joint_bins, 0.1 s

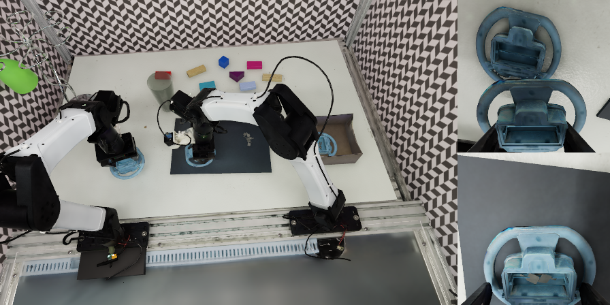R joints 52 122 92 -52 -6 -41, 255 43 27, -2 14 -99, 100 6 -1, 80. L joints -10 78 51 -62 -1 -24, 211 271 77, -1 0 -100, 26 -97 0, 59. Camera -182 -31 836, 46 -1 -89, -7 -100 -2

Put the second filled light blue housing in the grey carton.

128 128 128 128 128 127 222 128 128 128 128 128 128 144
